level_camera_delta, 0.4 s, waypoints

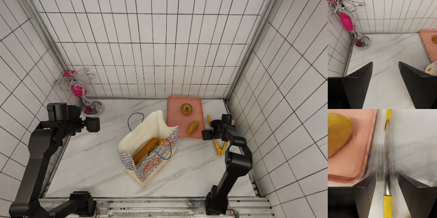R 332 888 531, -3 89 46, 99 -2 10, 38. L -359 594 429, 4 65 76, 100 -1 -4, 49. Camera 915, 1 76 65, 100 -1 0

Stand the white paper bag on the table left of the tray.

R500499501500499501499 L583498477489525499492
